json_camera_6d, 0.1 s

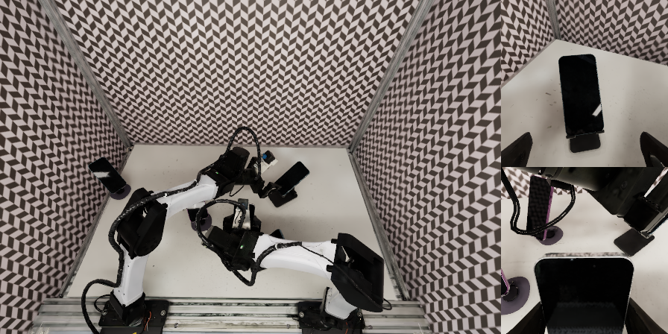R -24 174 777, 7 -34 94, 100 9 -4, 71. L 80 37 852, 83 3 55, 37 72 -59, 98. Camera 869, 1 -63 -78
{"right": {"position": [-0.024, 0.174, 0.777], "rotation": [0.069, -0.935, -0.349, 0.995, 0.088, -0.038], "gripper": 0.071}, "left": {"position": [0.080, 0.037, 0.852], "rotation": [0.416, -0.695, -0.586, 0.368, 0.718, -0.591], "gripper": 0.098}}

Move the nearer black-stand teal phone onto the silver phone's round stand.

{"right": {"position": [-0.009, 0.145, 0.729], "rotation": [0.113, -0.934, -0.338, 0.992, 0.124, -0.010], "gripper": 0.060}, "left": {"position": [0.080, 0.038, 0.852], "rotation": [0.416, -0.695, -0.586, 0.368, 0.718, -0.591], "gripper": 0.098}}
